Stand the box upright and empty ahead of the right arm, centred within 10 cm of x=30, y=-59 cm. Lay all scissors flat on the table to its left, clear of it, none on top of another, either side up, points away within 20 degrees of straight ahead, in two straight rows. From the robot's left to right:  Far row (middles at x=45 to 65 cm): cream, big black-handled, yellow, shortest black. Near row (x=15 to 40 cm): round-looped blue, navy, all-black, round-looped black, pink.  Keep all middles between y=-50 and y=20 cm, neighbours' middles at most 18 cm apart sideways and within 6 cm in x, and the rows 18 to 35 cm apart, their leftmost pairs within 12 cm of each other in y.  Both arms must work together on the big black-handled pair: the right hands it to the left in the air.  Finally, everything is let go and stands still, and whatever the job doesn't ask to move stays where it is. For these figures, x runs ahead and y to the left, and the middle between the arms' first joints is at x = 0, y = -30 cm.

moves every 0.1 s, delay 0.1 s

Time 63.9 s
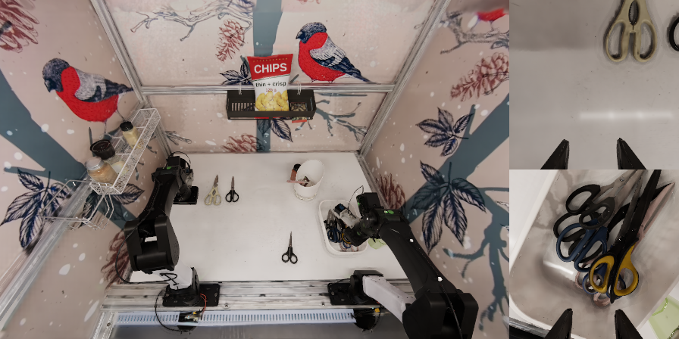C549 R594693330500598520586490550031 L431684363500598519600500500038

R508498510507513504500
R505499510507510503500
R503501510506509502500
R504503509506509502500
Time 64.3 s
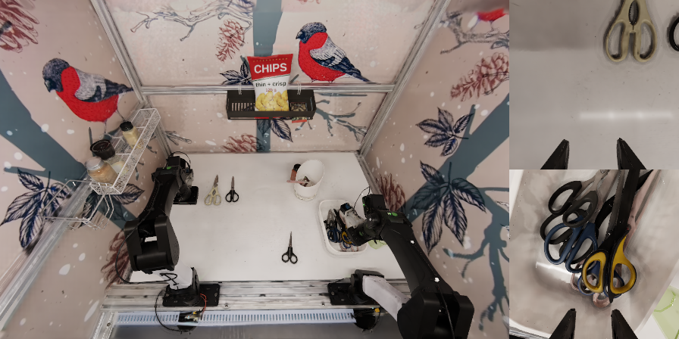C549 R596695330499598522591492540028 L431684363500598519600500500038

R504504509506509502500
R505503510506509502500
R504500510506507501500
R504496510506506501500
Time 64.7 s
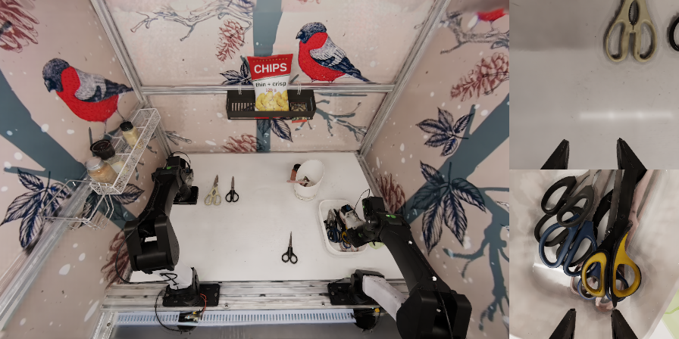C549 R596697330498598522593494535028 L431684363500598519600500500038

R503495510506505500500
R503495509505504500500
R503495509505504500500
R503495508505504500500
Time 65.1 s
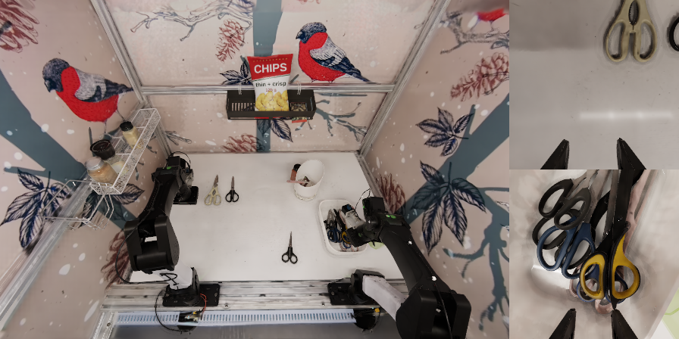C549 R596698331498597523594494533028 L431684363500598519600500500038

R503496507505503500500
R502496505504502500500
R501498503
hold
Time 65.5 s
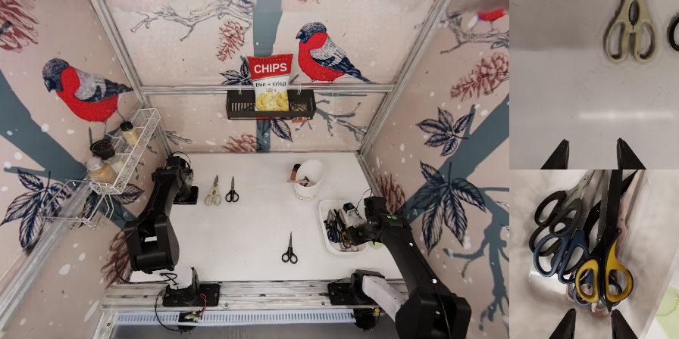C549 R597696332499596527595492530028 L431684363500598519600500500038

hold
hold
hold
R505509507500498500500
R510517515502496500500
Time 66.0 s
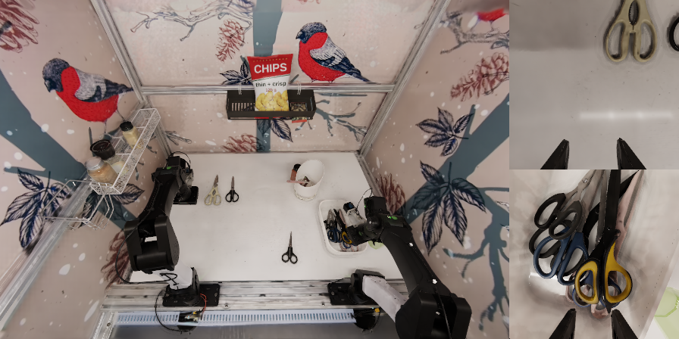C549 R597696333499596528595492530028 L431684363500598519600500500038

R511526515501493500500
R507530512501490500500
R502525508501491500500
R501517507502493499500
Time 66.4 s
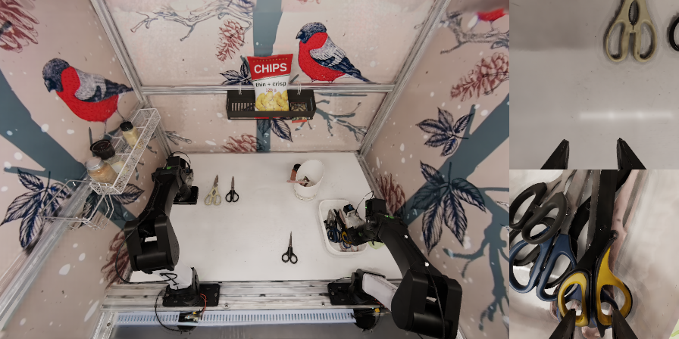C549 R600705334497597525595495531028 L431684363500598519600500500038

R500511506502494499500
R500510503501496499500
R500507501500496500500
R500504500
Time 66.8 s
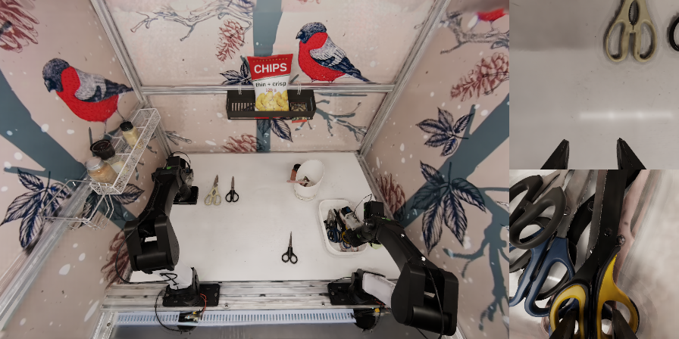C549 R600709336496596526594494534028 L431684363500598519600500500038

R500504499
R500504498
R500504498
R500504498
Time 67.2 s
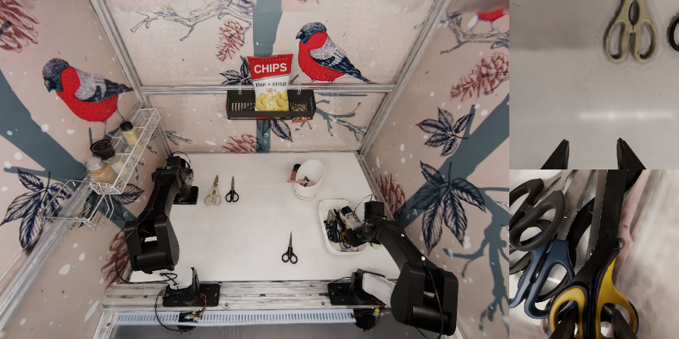C549 R600709336496596527593494535028 L431684363500598519600500500038

R500504498498498499472
R500504498498499499472
R502503498499500498486
R502502498499500498486
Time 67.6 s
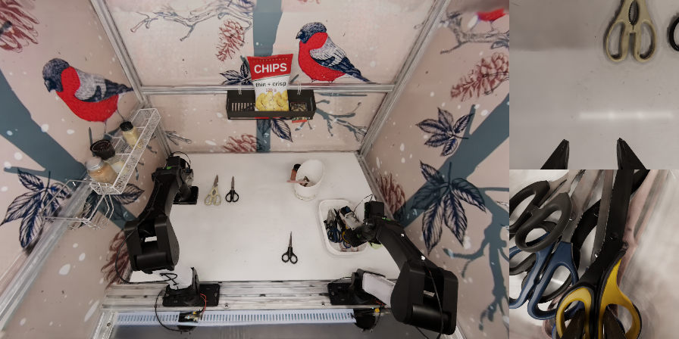C549 R599709336494596527593496537015 L431684363500598519600500500038

R503503497499501498486
R501497494497501499490
R501490491496501499490
R500479490495500499490
R500468491496500499490
R500457499500500499490
R501452506504500499490
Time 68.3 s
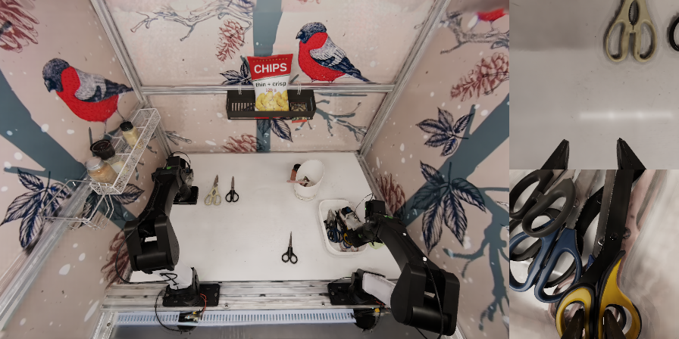C549 R600706334495597522593497537015 L431684363500598519600500500038

R500463505504500499490
R499477501
R498487498
R498489499
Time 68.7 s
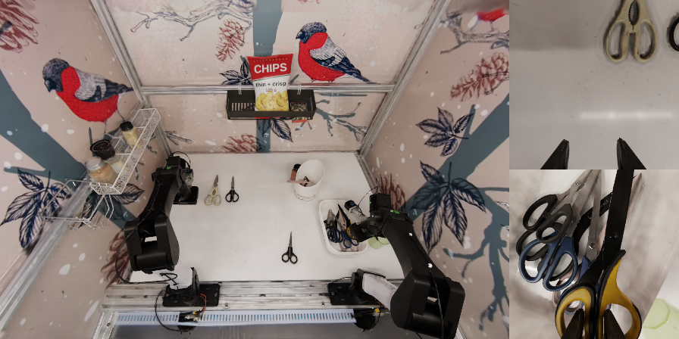C549 R600698335496597525593495537015 L431684363500598519600500500038

R499488502
R499488503
R499488503
R500491503
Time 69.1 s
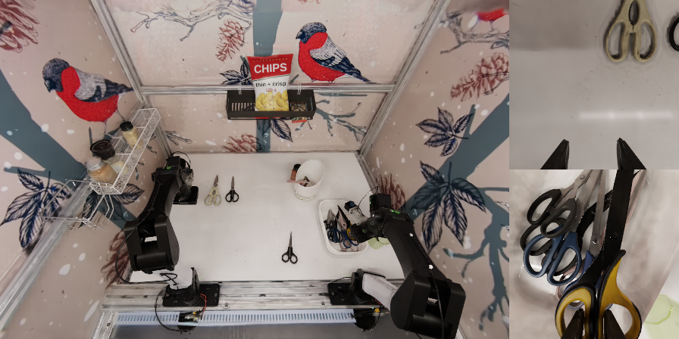C549 R600697335496597524593495537015 L431684363500598519600500500038

R500496501
hold
hold
hold
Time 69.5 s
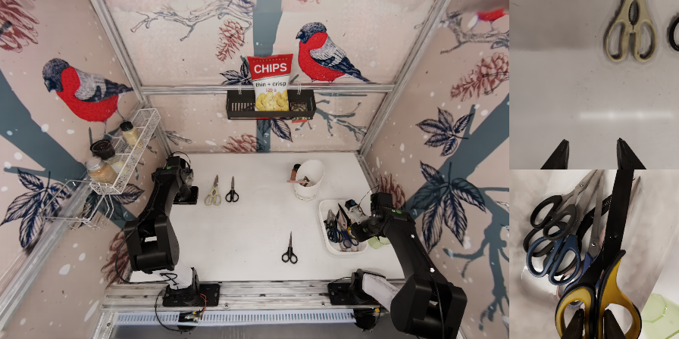C549 R600695335496597526593494537015 L431684363500598519600500500038

hold
R488499503500501501490
R477498506500502501490
R465497509501503501490
R462496510502506501490
R462496512502509502490
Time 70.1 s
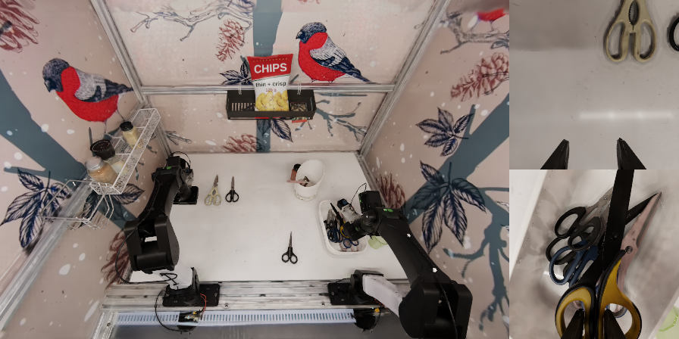C549 R591695336494597525591495542015 L431684363500598519600500500038

R463496515502511502490
R464497517503512502490
R463497518504512502490
R462496518504511502490
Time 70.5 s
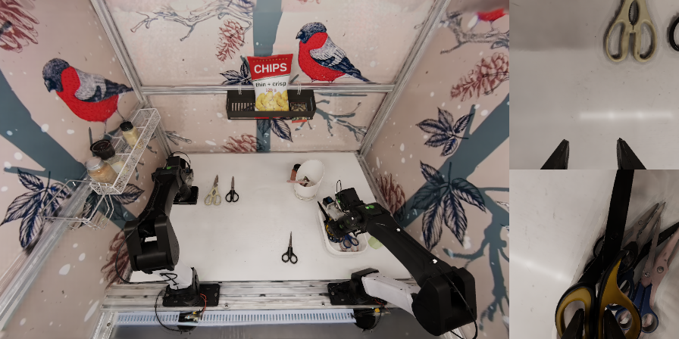C549 R577694338493597525591496541015 L431684363500598519600500500038

R461495519504511502490
R460495519504511502490
R460496519505510502490
R460496518505510502490
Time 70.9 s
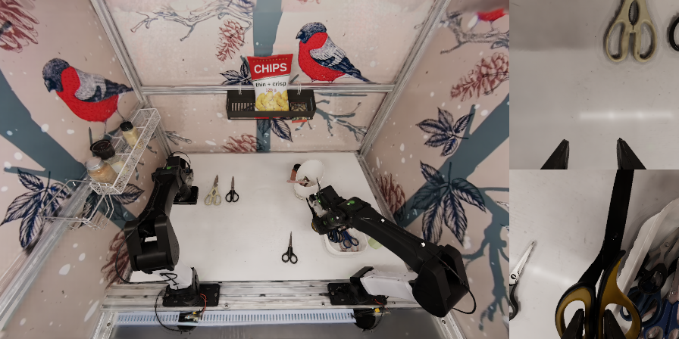C549 R563692341493596526593497537015 L431684363500598519600500500038

R460496518505510502490
R460496519504509502490
R459497519504509502490
R460499521504508502490
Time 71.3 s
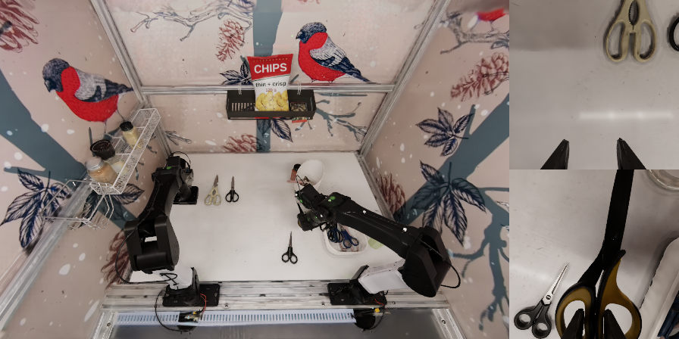C549 R549691345493596528594498534015 L431684363500598519600500500038

R460500522504508502490
R462502526504508502490
R463504529505507501490
R465507532505507501490
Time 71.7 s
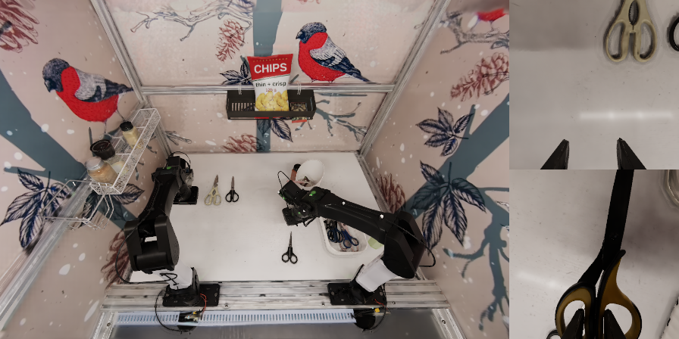C549 R536691350492595529595499530015 L431684363500598519600500500038

R466508533504506501490
R466509534504506501490
R466508534504505502490
R466509533504505501490
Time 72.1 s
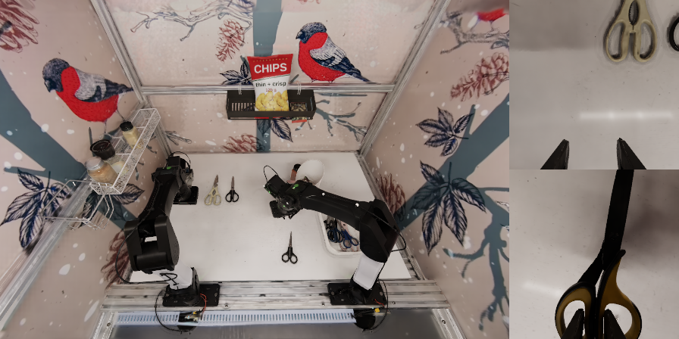C549 R524693359492595531596500526015 L431684363500598519600500500038

R466510532504504501490
R466511532504504501490
R468512530503504500490
R469513529502505499490
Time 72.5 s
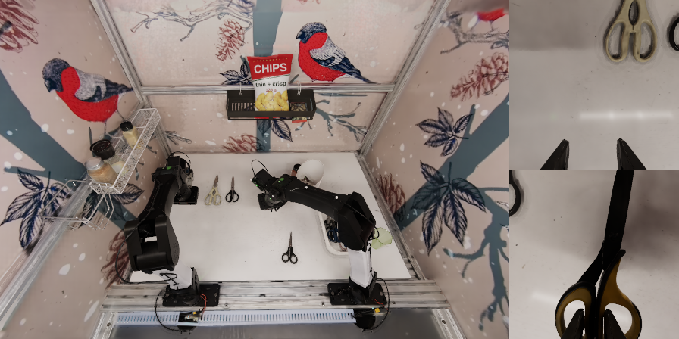C549 R512694369489593534597503524015 L431684363500598519600500500038

R470513529502505499490
R471515527501505498490
R472517526501504498490
R474522525501504497490
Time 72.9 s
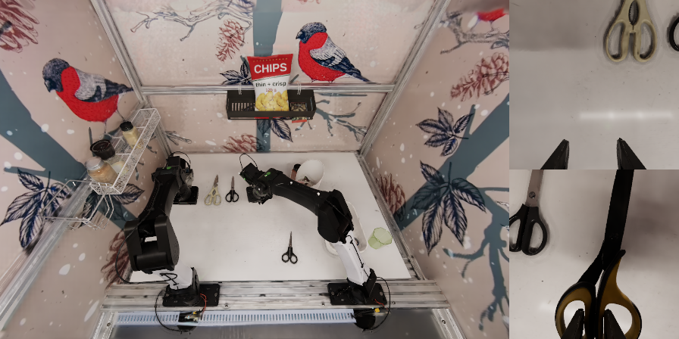C549 R499696379487592536597505522015 L431684363500598519600500500038

R479527521500504497490
R489526514499504496490
R497530507499504496490
R501530504499503496490
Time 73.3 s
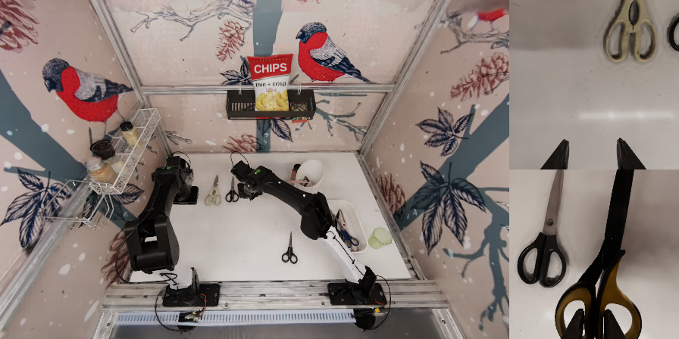C549 R490700386486592538598506520015 L431684363500598519600500500038

R501529504500503497490
R500532505501503497490
R500530505501503497490
R501530504501503497490
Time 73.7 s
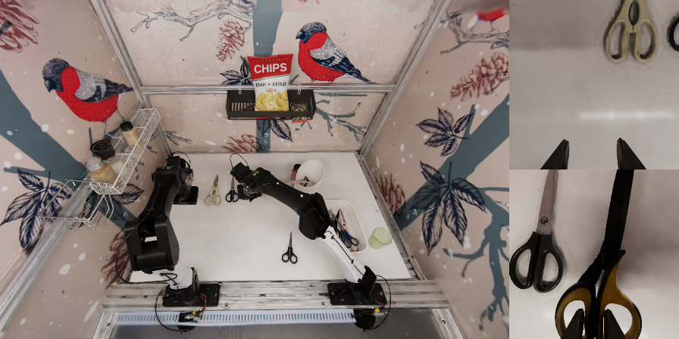C549 R490704386487592537598506519015 L431684363500598519600500500038

R501527504501502497490
R501527503501502497490
R501526504501502498490
R502525503501502498490
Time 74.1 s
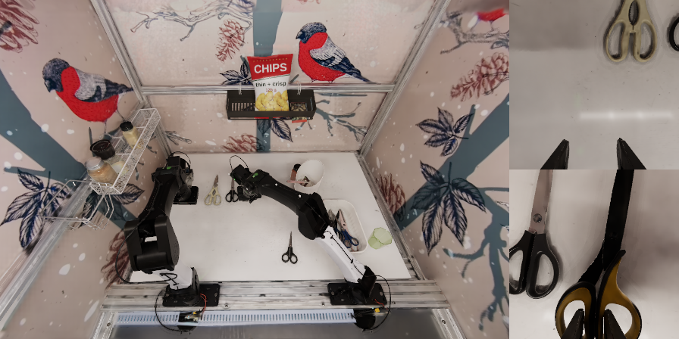C549 R490707387488592537598506519015 L431684363500598519600500500038

R502525503501502497490
R502523503501502498490
R501520504502502498490
R502520503501502498490
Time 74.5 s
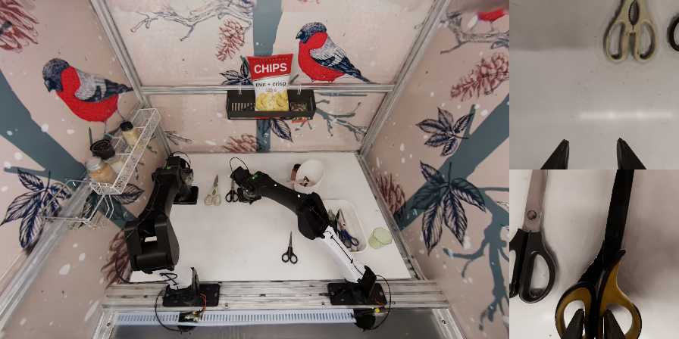C549 R490709387488592537598506519015 L431684363500598519600500500038

R502517503501502498490
R502516503501502498490
R502516503501502498490
R502516502501502497490
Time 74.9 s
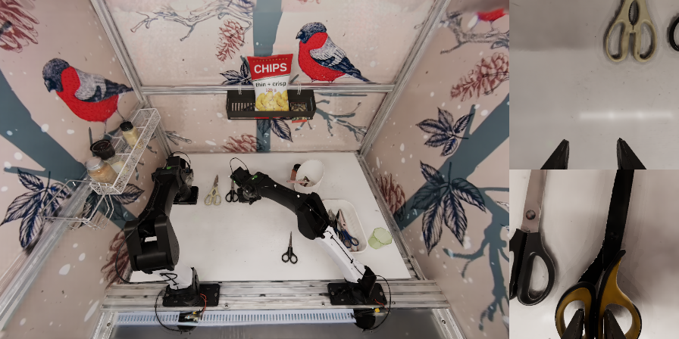C549 R490710387488592537598506519015 L431684363500598519600500500038

R503515502501502497514
R503512501500501498509
R502506500500500499507
hold
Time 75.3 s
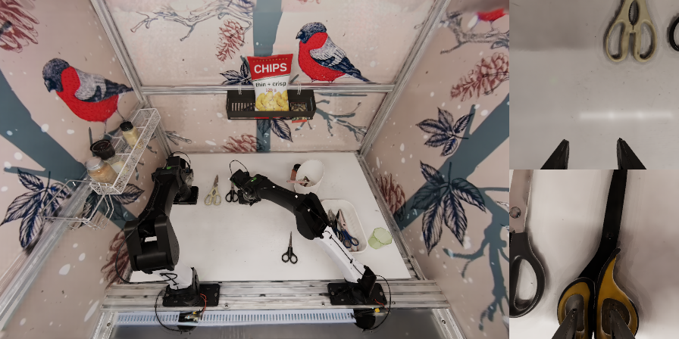C549 R490714387490592538598504517024 L431684363500598519600500500038

hold
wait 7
R500492500
R499485501500500501500
R499471501500501501500
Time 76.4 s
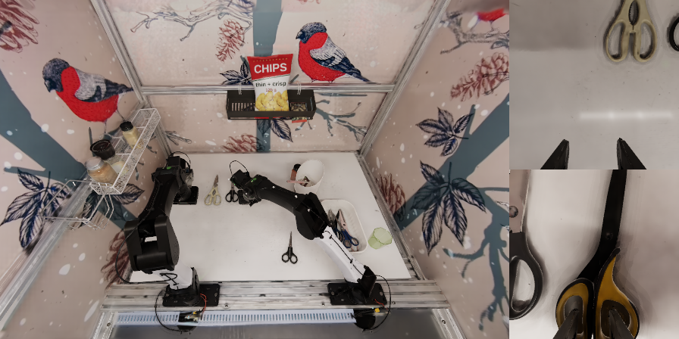C549 R491714387490592538598503517024 L431684363500598519600500500038

R499459502500502502500
R508460494499503501500
R520470484496505499500
R533484473493506496493
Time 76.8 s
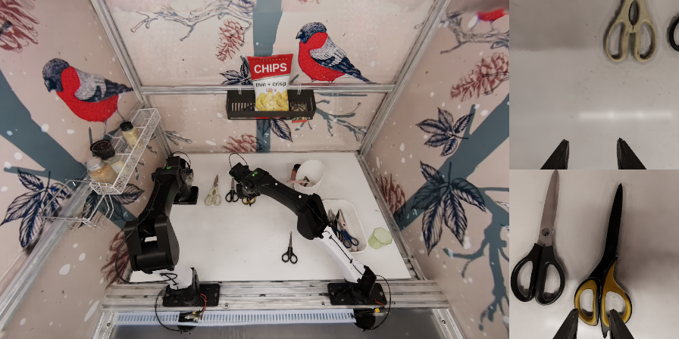C549 R490704388489591539599505516024 L431684363500598519600500500038

R536478472494507499493
R533469475497507502500
R530467478499507505500
R526470480500507506500
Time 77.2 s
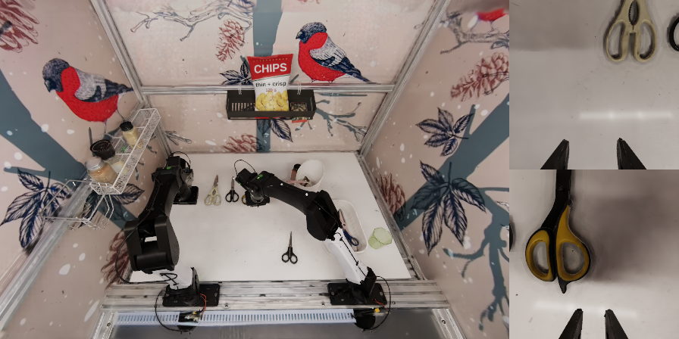C549 R503705377499595530599497512017 L431684363500598519600500500038

R527476479500508506500
R528479480500508505500
R529480479499508505500
R528479479499508505500
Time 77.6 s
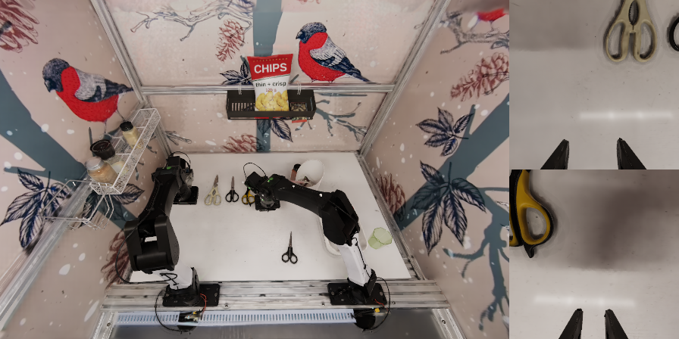C549 R514702368502596527600496506017 L431684363500598519600500500038

R528479479499508505500
R529480478499508505500
R530482476499508504500
R531483476499508504500
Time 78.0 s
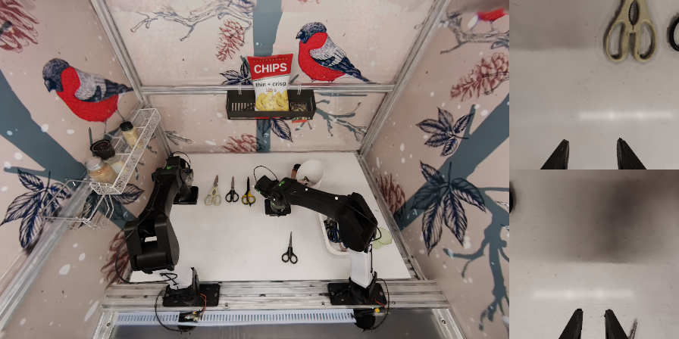C549 R524699360504597524600496500017 L431684363500598519600500500038

R531483476499507504500
R533485479498507503500
R536486481498508503500
R538488487498508502500
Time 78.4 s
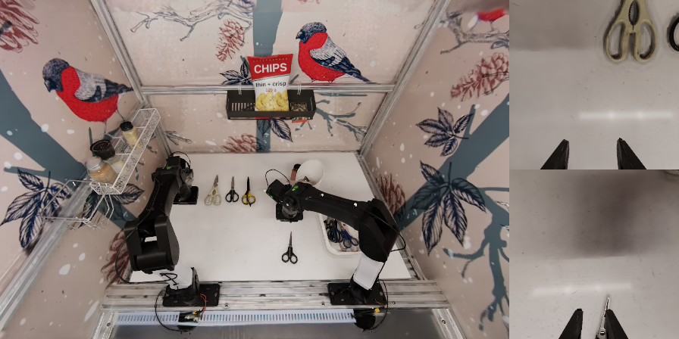C549 R535697352505597522600497494017 L431684363500598519600500500038

R542490489497507501500
R543491493497507501500
R544493495496506501500
R543493495496504500500
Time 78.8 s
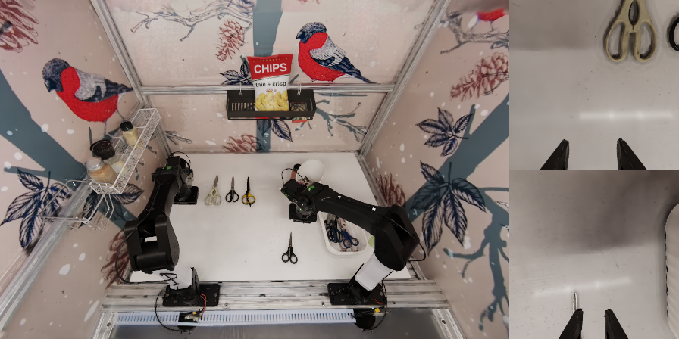C549 R549695350507598520599497484017 L431684363500598519600500500038

R543493495496503500500
R542493494496502500500
R543494494496502499500
R542494494496501499500
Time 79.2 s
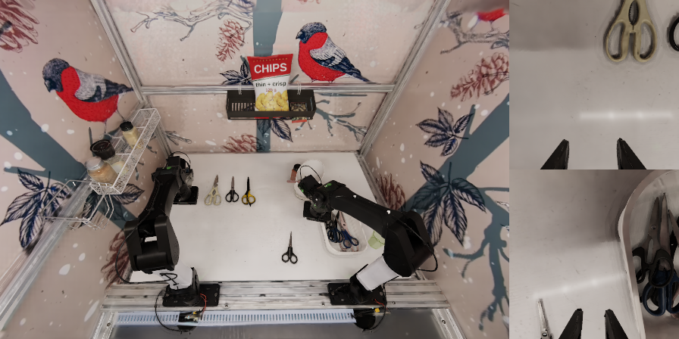C549 R563695351509598516597495476017 L431684363500598519600500500038

R539495493495501499500
R528495493496499500500
R522495493497499500500
R519495493497498501500
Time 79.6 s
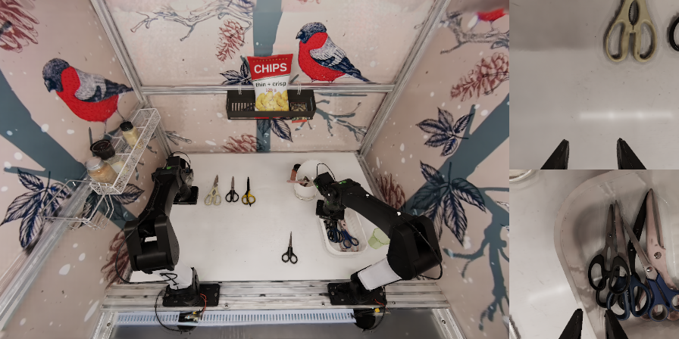C549 R576695351512598513596492472017 L431684363500598519600500500038

R518495493498499501500
R517495494
R513495494498499501500
R509496495
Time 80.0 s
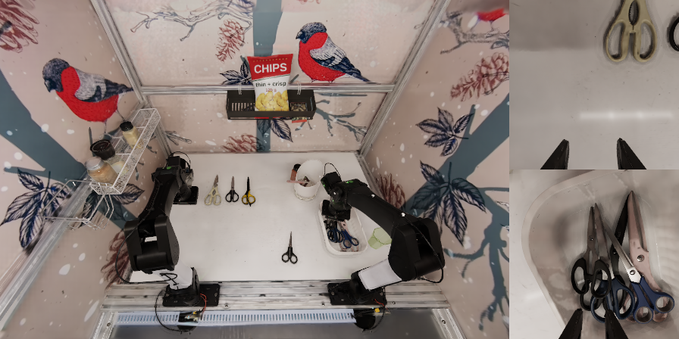C549 R581695351513599511595491471017 L431684363500598519600500500038

R507498495
R506500495
R507501495499500501500
R506501497
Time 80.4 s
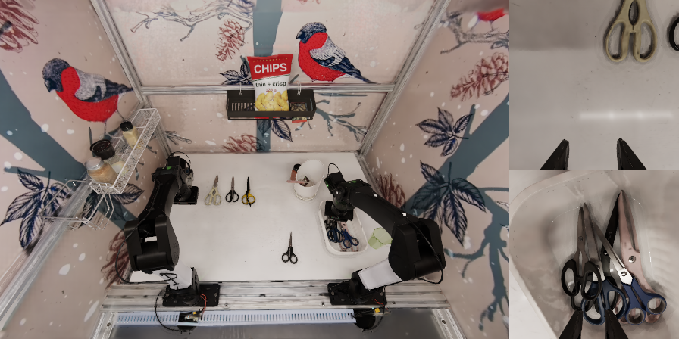C549 R584696350514599509595489471017 L431684363500598519600500500038

R503498499
R501497500
R499495500
R499495500
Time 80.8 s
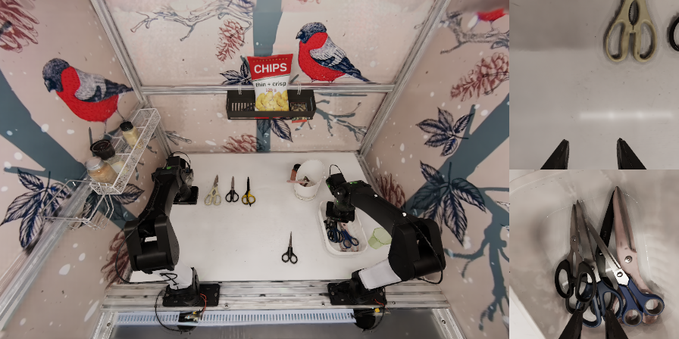C549 R586697350514599508595489471017 L431684363500598519600500500038

R499495499
R499495499
R499496499
R500497499
hold
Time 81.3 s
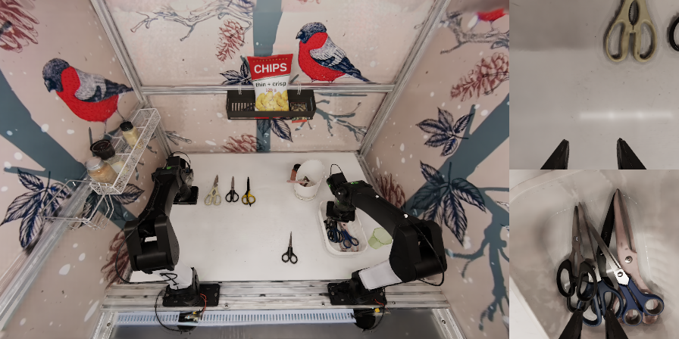C549 R585696350513599510595490471017 L431684363500598519600500500038

hold
hold
hold
R501511500501500501500
R501522502502500502500
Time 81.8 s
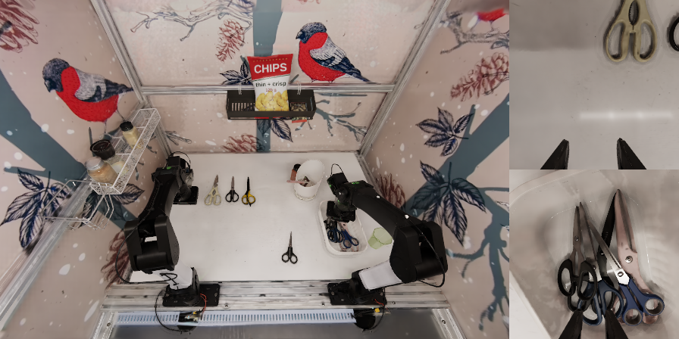C549 R585696350512599510595491471017 L431684363500598519600500500038

R502529502
R501529505503499502500
R499524507503499502500
R499520507
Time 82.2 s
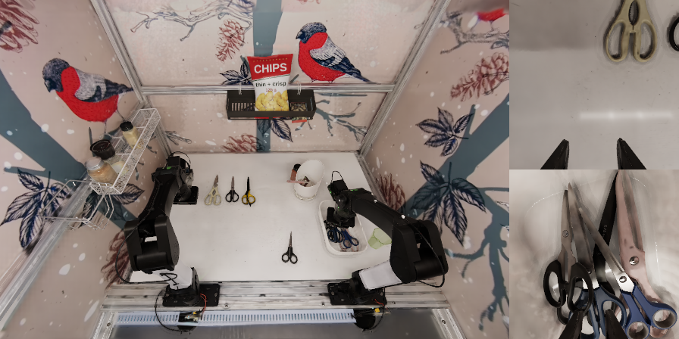C549 R587705347511599508595492471017 L431684363500598519600500500038

R499516507
R500514505501500500500
R500511504
R500508502
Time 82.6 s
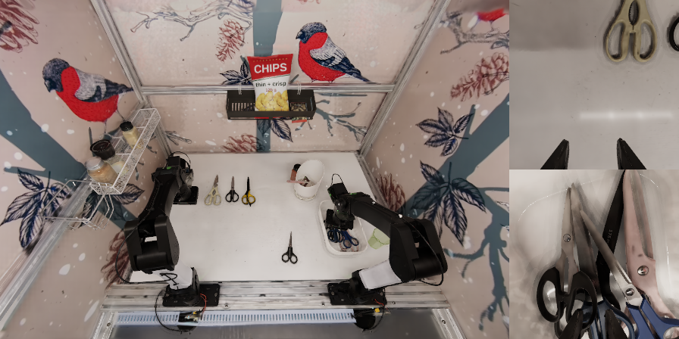C549 R587708347510599511596493471017 L431684363500598519600500500038

R500506502
R500505501
R500505501
R500505501
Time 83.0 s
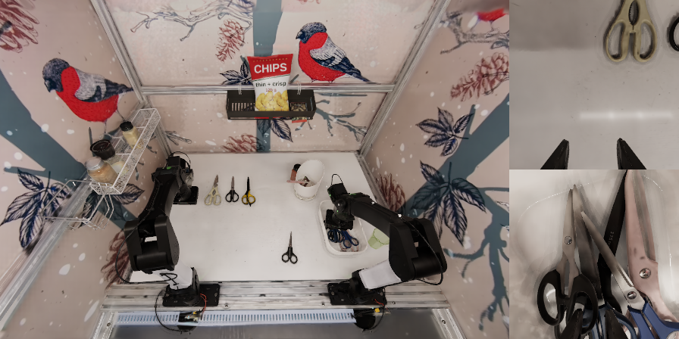C549 R587709348510599511596494471017 L431684363500598519600500500038

R500504501498500499483
R500503500499500499483
R499501500499500500495
R499501499
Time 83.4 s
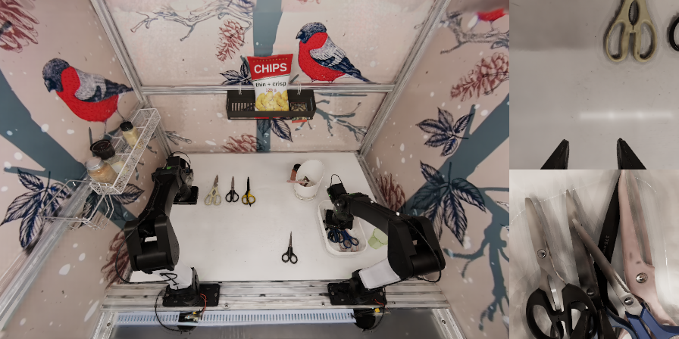C549 R587710348511599511595492471005 L431684363500598519600500500038

hold
hold
R499492496497500500496
R500483493496500500496
R500470493496500500496
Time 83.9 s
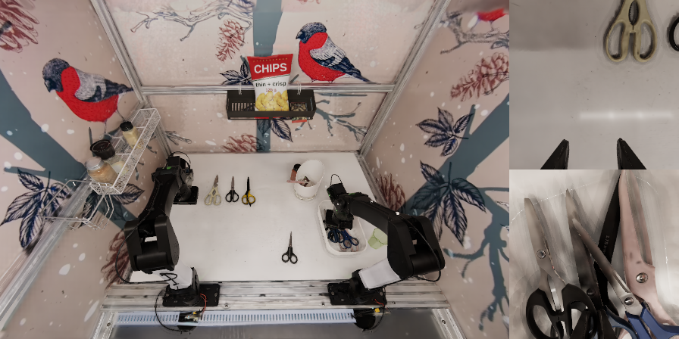C549 R587710348511599509596492471005 L431684363500598519600500500038

R501458495
R499450502502500500496
R499446505505500500496
R500460502504500500496
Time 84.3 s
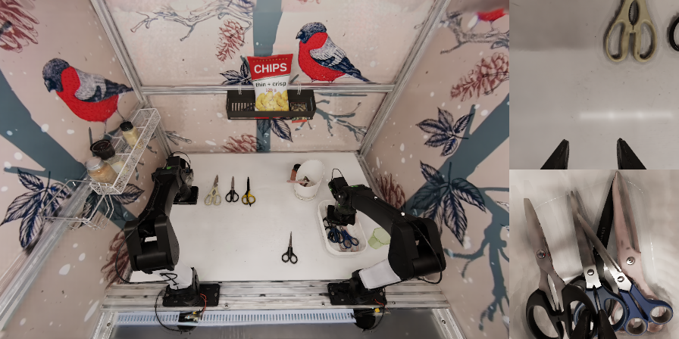C549 R586700348510599506596492471005 L431684363500598519600500500038

R500475498
R501487494
R501490496
R500489500503500499496
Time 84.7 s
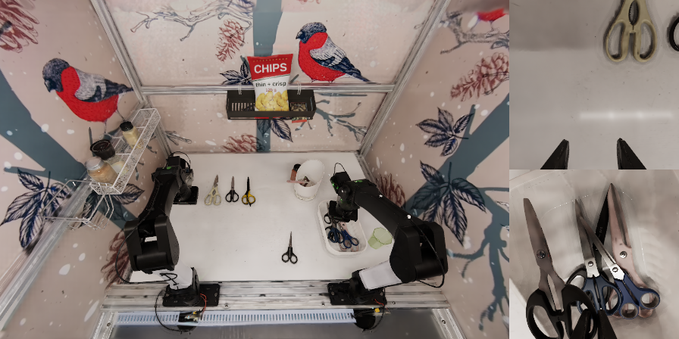C549 R586695348510599506595492471005 L431684363500598519600500500038

R500489501504500499496
R500490502504500500496
R501492503504501500496
R501495503
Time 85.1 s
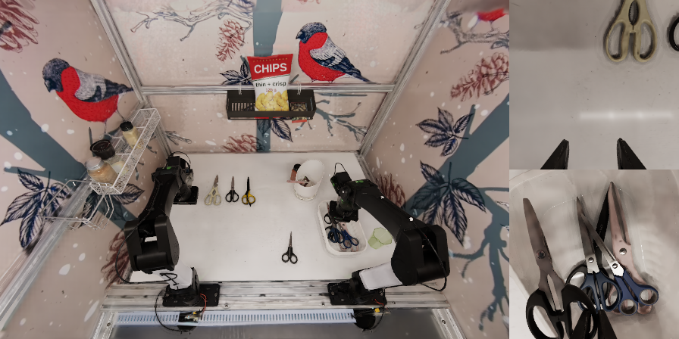C549 R586693348510599508596493472005 L431684363500598519600500500038

R501498502
hold
hold
hold
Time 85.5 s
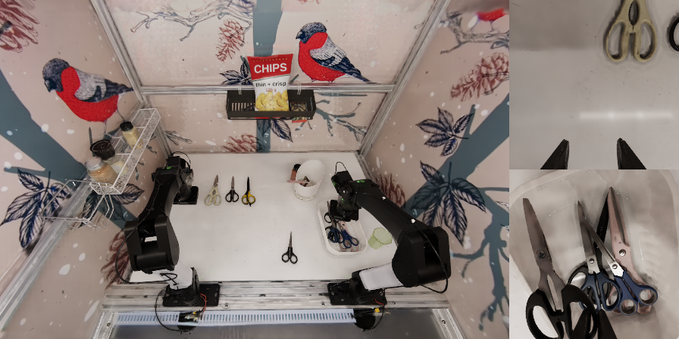C549 R586692348510599509596493471005 L431684363500598519600500500038

hold
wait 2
R489501502500499500496
R476502503
R464503504500498501496
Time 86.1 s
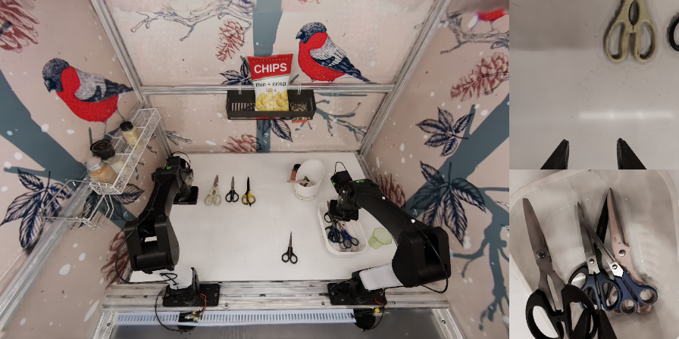C549 R585691349510599510596493471005 L431684363500598519600500500038

R459506504500499502496
R458507503499500502496
R457507505500501503496
R456506507501501503496
